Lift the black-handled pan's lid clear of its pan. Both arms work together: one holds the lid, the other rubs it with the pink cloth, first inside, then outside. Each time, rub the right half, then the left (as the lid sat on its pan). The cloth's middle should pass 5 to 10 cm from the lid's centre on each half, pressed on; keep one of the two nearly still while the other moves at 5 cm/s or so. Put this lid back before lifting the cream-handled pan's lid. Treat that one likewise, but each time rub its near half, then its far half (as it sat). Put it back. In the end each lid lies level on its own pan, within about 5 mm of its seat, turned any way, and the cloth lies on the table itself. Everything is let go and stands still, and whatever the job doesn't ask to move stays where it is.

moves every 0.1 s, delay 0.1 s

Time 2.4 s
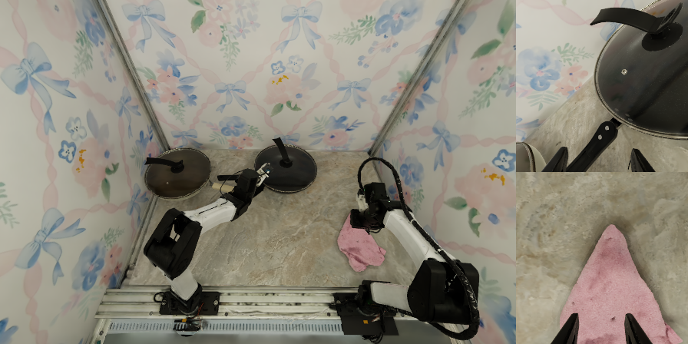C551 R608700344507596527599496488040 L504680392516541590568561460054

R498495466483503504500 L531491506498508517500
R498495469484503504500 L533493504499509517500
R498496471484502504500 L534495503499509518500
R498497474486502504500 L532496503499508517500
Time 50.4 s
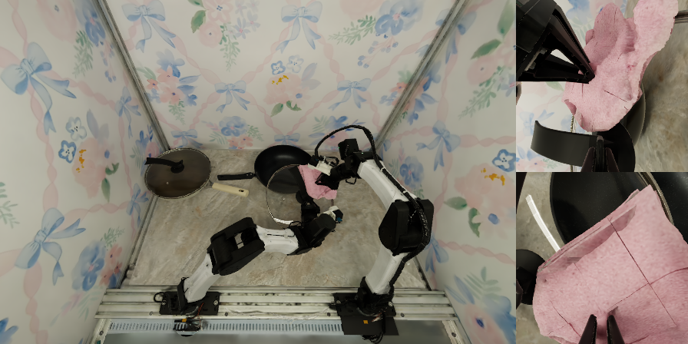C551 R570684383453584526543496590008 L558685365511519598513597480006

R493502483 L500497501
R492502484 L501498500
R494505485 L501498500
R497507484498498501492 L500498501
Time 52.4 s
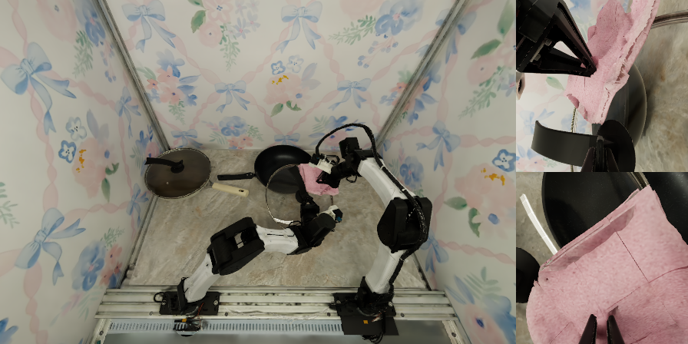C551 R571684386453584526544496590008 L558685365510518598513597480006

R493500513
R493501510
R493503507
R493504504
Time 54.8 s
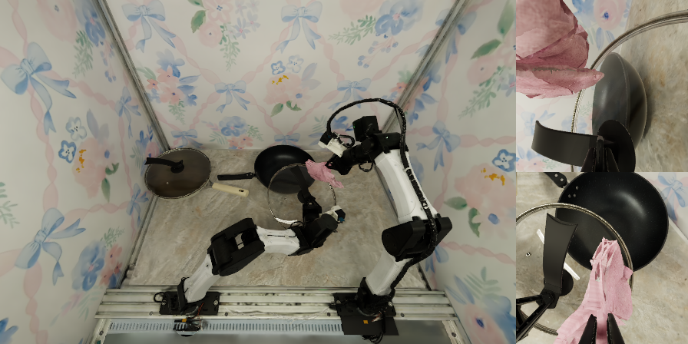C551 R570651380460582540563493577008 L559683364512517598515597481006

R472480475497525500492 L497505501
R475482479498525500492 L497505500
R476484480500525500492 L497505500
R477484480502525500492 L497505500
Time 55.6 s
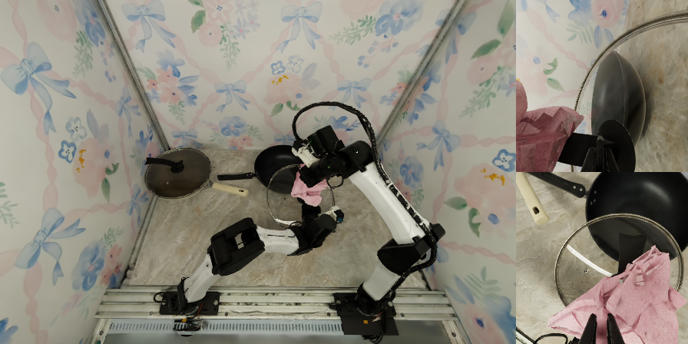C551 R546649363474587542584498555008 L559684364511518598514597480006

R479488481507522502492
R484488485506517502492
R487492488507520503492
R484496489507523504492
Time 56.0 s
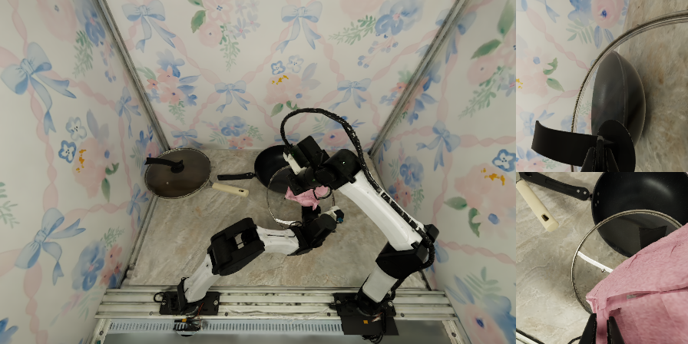C551 R536648356480586548591497542008 L559684364511518598514597480006

R483498490508522504492
R481509496506523503492
R486519507505525501492
R490530519503526499492
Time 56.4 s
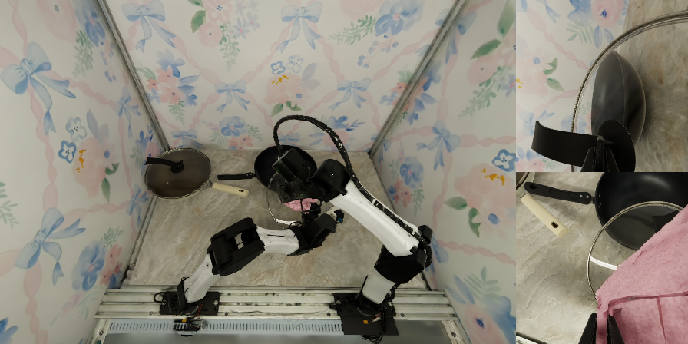C551 R528650350486584553596499526008 L559684364511518598514597480006

R493534526503525498492
R497530526504521498492
R500524525505517499492
R502518523506514500492
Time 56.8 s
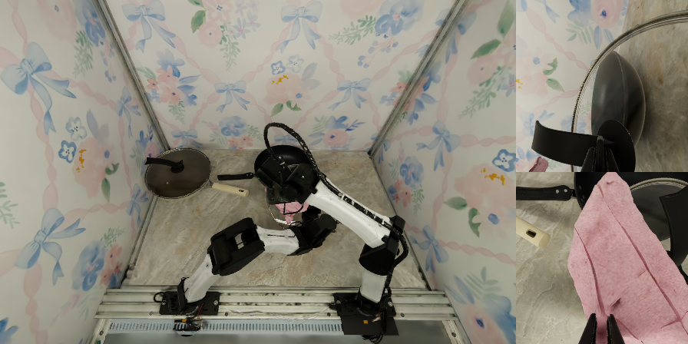C551 R526661355498586552599496510008 L559684364511518598514597480006

R503515521506511500492
R503513520506510500492
R504511520506509500492
R504508518506507499492
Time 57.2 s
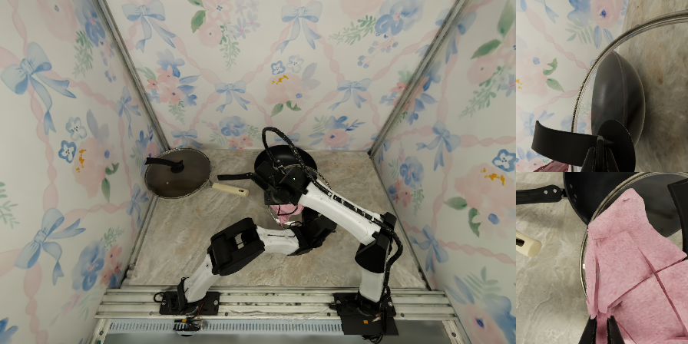C551 R525667357502585552600497502008 L559685364511518598513597480006

R504506517506506499492
R505506516505506499492
R506507516505506498492
R506508516505506498492
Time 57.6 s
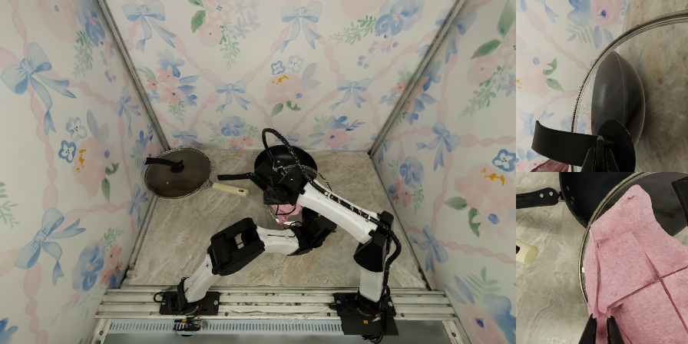C551 R525670359503585553600498499008 L559685364511518598513597480006

R506507514505505498492
R506505513505504498492
R505502513505504498492
R505500512505504498492
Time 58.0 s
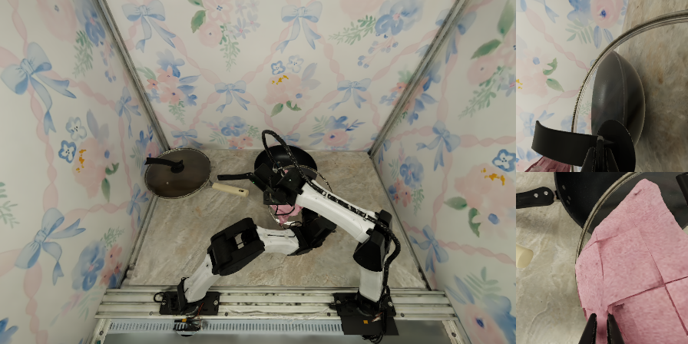C551 R525672360503585553600497498008 L559685364511518598513597480006

R505499512505504498492
R506499512505503498492
R505499510504503498492
R504499507503502499492
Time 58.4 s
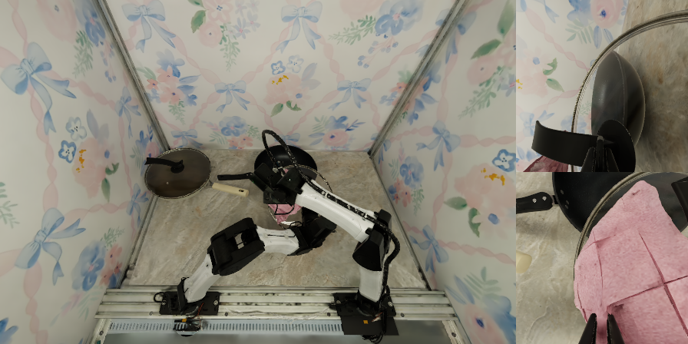C551 R525672361505584555600497496008 L559685364511518598513597480006

R502500503
hold
hold
hold
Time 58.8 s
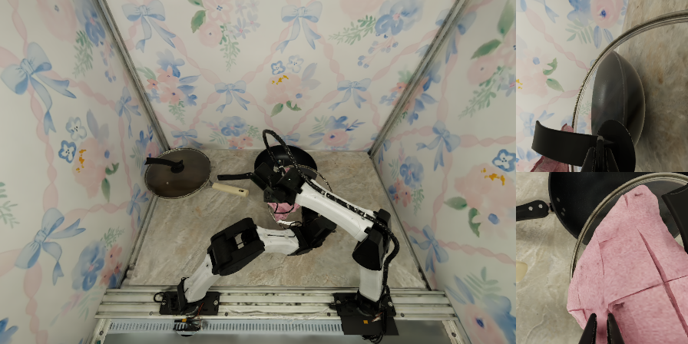C551 R526672363507582556600496494008 L559685364511518598513597480006

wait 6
R499501500
R498504501
R498504501
R498506502
R497507503
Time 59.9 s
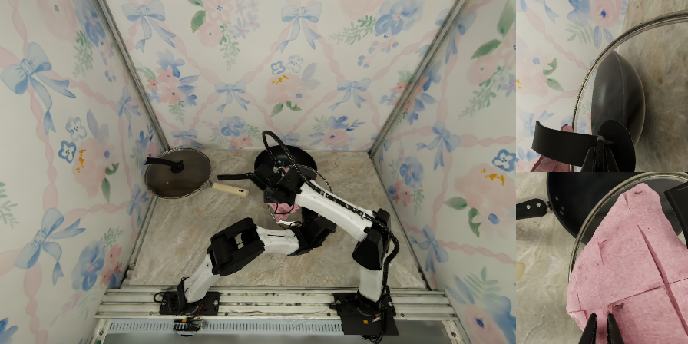C551 R526673363507582556600496494008 L559685364511518598513597480006

R497507503
R495507503
R495508504
R495507503
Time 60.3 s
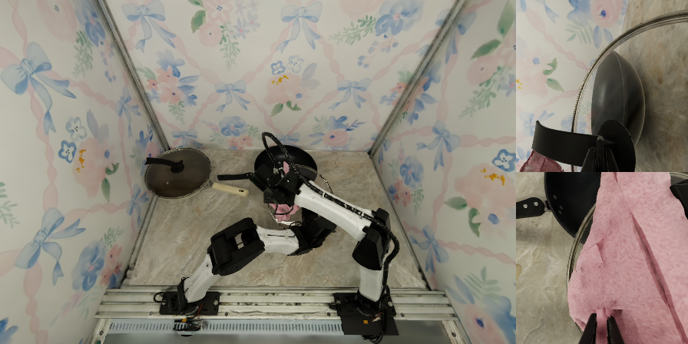C551 R526675364507582556600496494008 L559685364511518598513597480006

R496508504
R495510504499499500492
R495510504
R494511504
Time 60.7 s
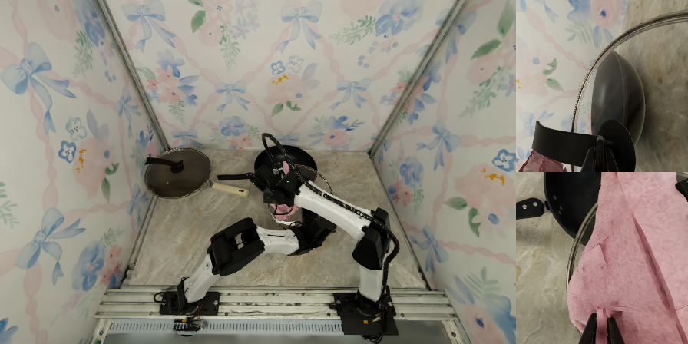C551 R526676364507582557600496493008 L559685364511518598513597480006

R494513504
R494513504
R494514505
R493514505
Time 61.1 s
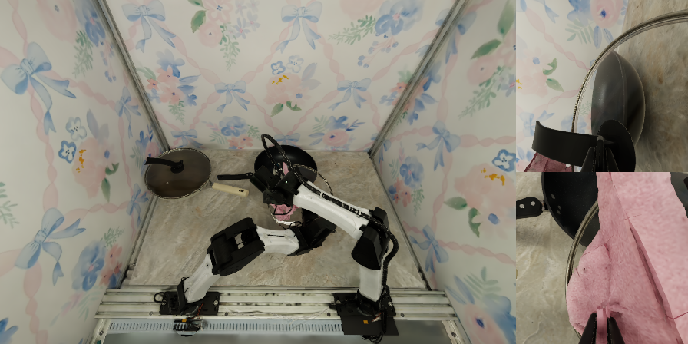C551 R526678365508582556600496493008 L559685364511518598513597480006

R493513504
R493514504
R493516505498498500492
R493516505
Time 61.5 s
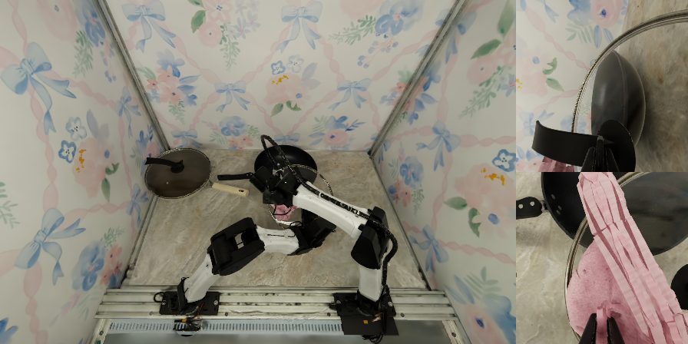C551 R526679366507582557600496493008 L558685365511518598514597480006

R494515504497498500492
R495515503497499500492
R496514502497499499492
R496514501497499499492
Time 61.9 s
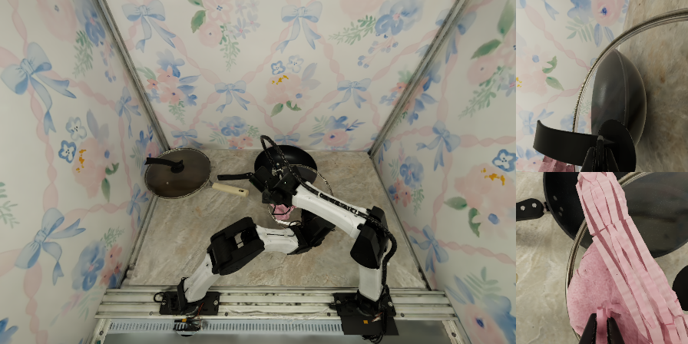C551 R525679366507582557600497493008 L558685365511518598514597480006

R496514501497499499492
R496512501497498500492
R500500500500500500492
R500500500
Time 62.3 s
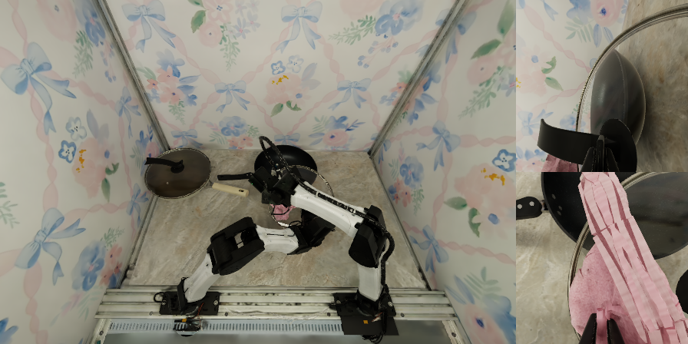C551 R525681367507582557600496493008 L558685365511519598514597480006

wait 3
R496501497
R491502493499500500492
R491504489
R492505487
R493506483498499500492
R496508480497499499492
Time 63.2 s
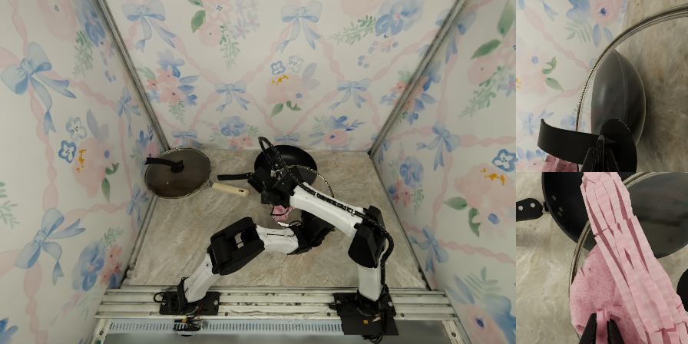C551 R524681367508581558600496492008 L558685365511519598513597480006

R499508479496498499492
R503508477495498500492
R508508475494498500492
R512508474494498500492
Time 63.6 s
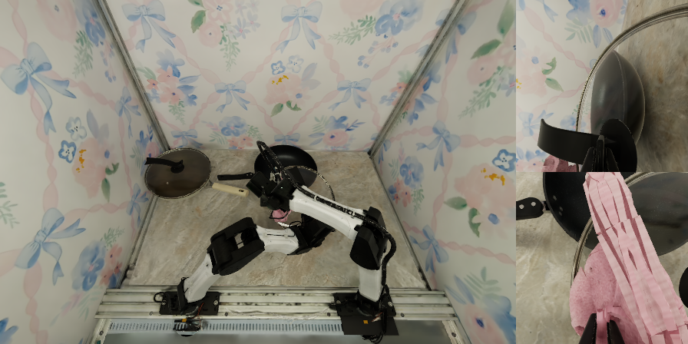C551 R524681365508579560600496491008 L558685364511519598513597480006

R515507477493498499492 L498499502
R519507480493498499492 L497499503
R520505486492498498492 L497499503
R520503489492498497492 L496499504
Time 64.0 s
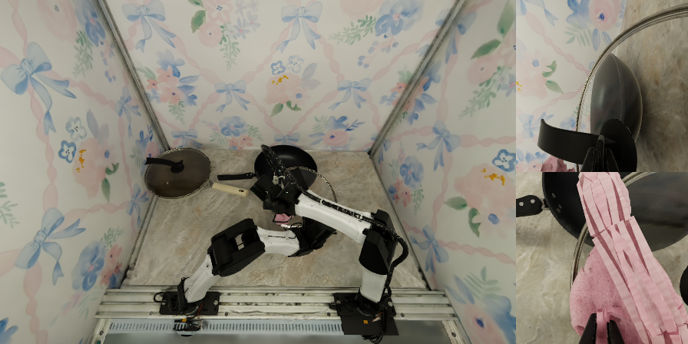C551 R526682362505579561600500493008 L560685363513519597513597480006

R518501497493498496492 L496499504
R517498502494499495492 L496500504
R514496505494499495492 L497500502
R512494508495500495492 L497501501
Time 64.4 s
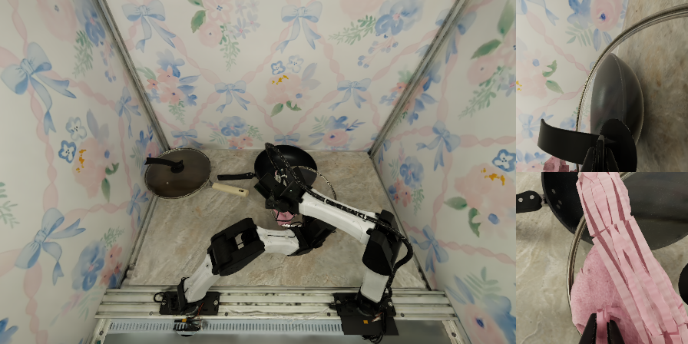C551 R527681363503581559600501494008 L559684364513518597514597480006

R507495509496500494492 L498501499
R506495510498500494492 L499502498
R511496503499501494492 L500502497
R516498495499501495492 L499502498
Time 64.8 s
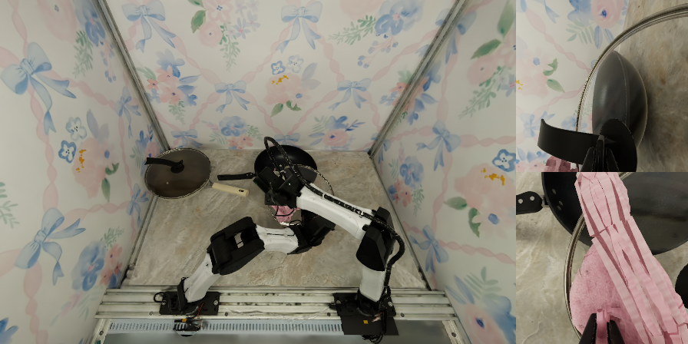C551 R526681365503583556600500495008 L558684366511518598513597480006

R519500490500501496492 L500502497
R520502485500501495492 L500502497
R517502481499501495492 L500502497
R512503479499501494492 L498502500
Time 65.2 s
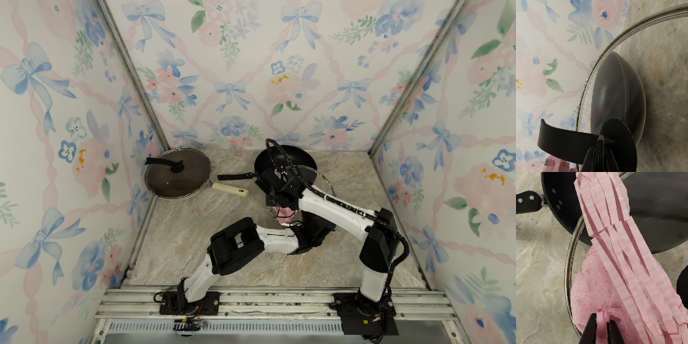C551 R528681364502582557600501495008 L559684364513518598515597480006

R511502482498501495492 L496502502
R512502485498502495492 L497502502
R514499492497502495492 L497501502
R515496497497501495492 L498501501
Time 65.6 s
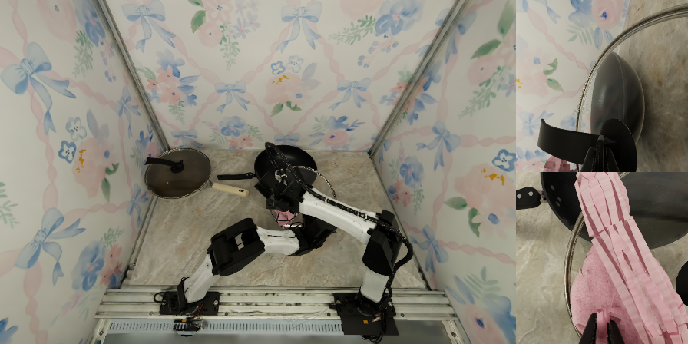C551 R527682362503582558600500495008 L559684364512518598515597480006

R513494502497501495492 L499501501
R511492507497501495492 L499502501
R508491511497501495492 L499502501
R506491513498501495492
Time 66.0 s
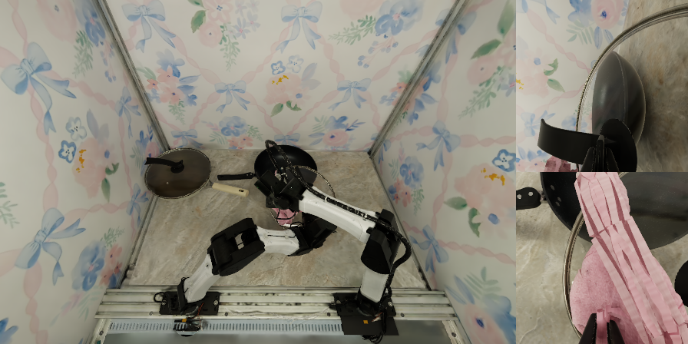C551 R527681363503583556600500495008 L559684364511518598513597481006

R505491513500501495492 L501501499
R504491511500501495492 L502501497
R504491509501501495492 L502501497
R505491508501501496492 L502501497
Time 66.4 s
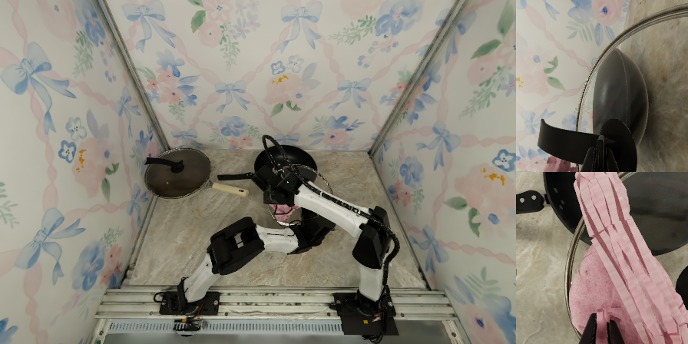C551 R525681366504584554600498495008 L558684366510518598513597481006

R503490508502501497492 L502501497
R501490508503501498492 L503501497
R498490509503501498492 L502501497
R496489510504502499492 L502501497
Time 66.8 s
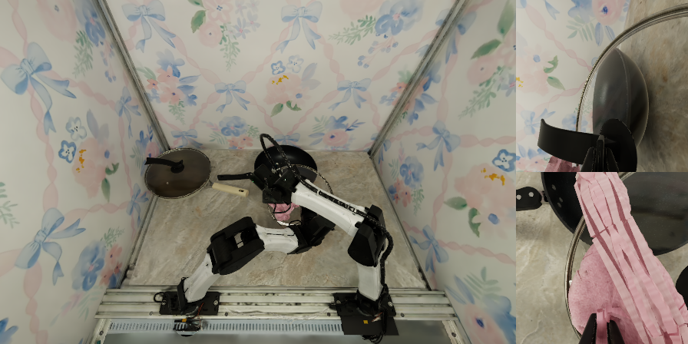C551 R525681366506585552600496496008 L558684366510518598513597481006

R496489509504501500492 L502501497
R497488509505501501492 L502501498
R497487509506501502492 L502501498
R497487509506502502492 L502501498
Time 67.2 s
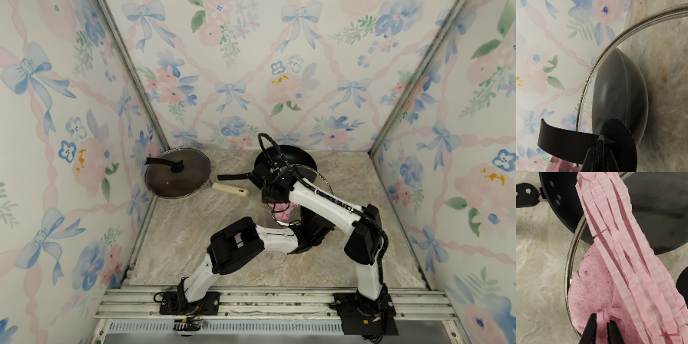C551 R525681366508586551600494496008 L558684366510518598514597481006

R500500500500500500492 L502501498
L502501498
L502501498
L502501498
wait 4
R499493499
R498486496502500501492
R497472491504499503492
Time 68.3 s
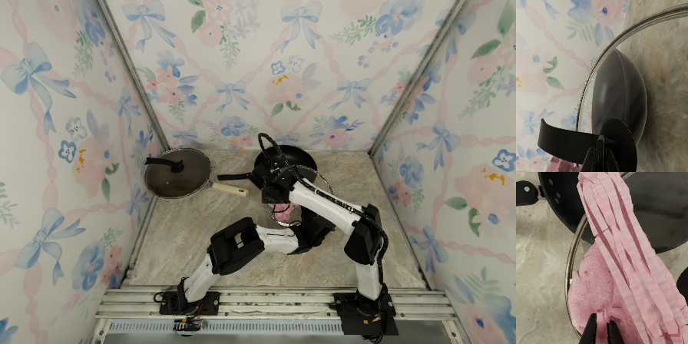C551 R525681366508586550600493496008 L558684365510518598514597480006

R496458487506497504492
R497454487507497505492 L498501503
R500445481507496506492 L497501505
R506438477508495506492 L496501507
